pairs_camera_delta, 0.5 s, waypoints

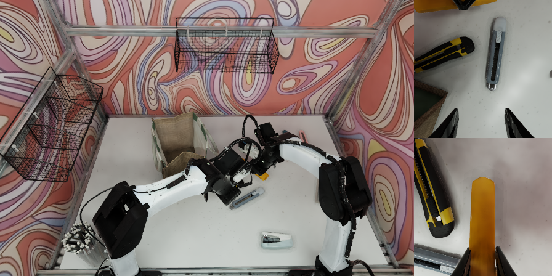R 193 126 964, -21 46 87, 70 -54 46, 29. L 78 189 841, 31 38 87, 60 63 -49, 53. Camera 888, 0 -63 -77

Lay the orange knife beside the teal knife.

R: position x=+43 y=-56 z=+43 rotation rx=+0.1 ry=+12.0 rz=+14.3 grip=-29 | L: position x=+30 y=+26 z=+30 rotation rx=-0.1 ry=+5.4 rz=+4.5 grip=+1
